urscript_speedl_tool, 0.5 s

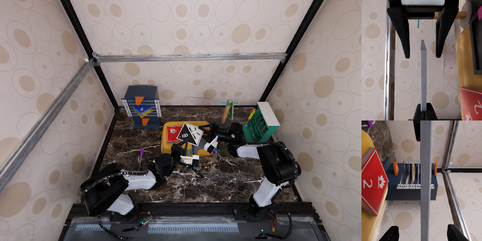R 107 679 489, -95 0 30, 0 -100 0, 49. L 22 679 415, 53 0 85, 0 100 0, 5. Camera 879, -1 77 64, 100 1 0

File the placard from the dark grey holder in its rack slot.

speedl(in_tool([0.001, -0.001, -0.001, 0.00, 0.00, 0.00]), a=5) # right
rq_move(123) # right
speedl(in_tool([0.000, 0.000, 0.000, 0.00, 0.00, 0.00]), a=5) # left
rq_move(255) # left
